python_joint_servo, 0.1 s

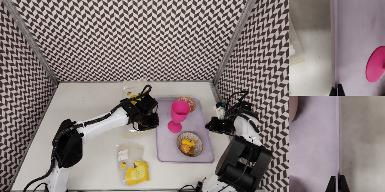R joints -31 90 64 -54 -32 -22, 307 -389 121, 40 37 -84, -2 -91 -42, 3. L joints -51 120 103 -43 9 -55, 312 -119 125, 18 -48 -86, -1 -88 48, 2. Camera -102 -70 868, 64 1 -77, 0 -100 -1
right.servo_j([-0.549, 1.568, 1.122, -0.948, -0.559, -0.392])
right.gripper.move(0.003)
left.servo_j([-0.896, 2.100, 1.802, -0.749, 0.155, -0.967])
left.gripper.move(0.002)

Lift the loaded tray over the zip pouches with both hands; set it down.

right.servo_j([-0.634, 1.718, 1.164, -0.934, -0.613, -0.518])
right.gripper.move(0.000)
left.servo_j([-0.945, 2.235, 1.925, -0.773, 0.086, -1.023])
left.gripper.move(0.000)
